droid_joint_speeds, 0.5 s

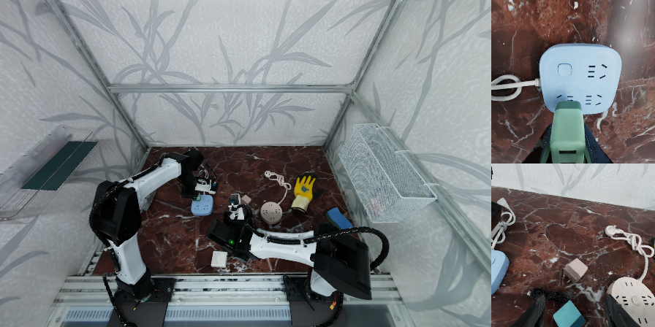R joints 69 93 51 -15 59 44, 260 -39 138, 90 -6 -42, 1 -99 15, 58. L joints -21 112 89 -65 -1 68, 348 174 85, 0 2 -100, -100 -2 0, 26. Camera -48 -58 797, 64 0 -77, 0 -100 0

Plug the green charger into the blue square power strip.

[-0.03, 0.09, 0.14, -0.17, -0.07, 0.18, 0.37, 0.00, 0.00, -0.02, 0.01, 0.00, 0.00, 1.00]
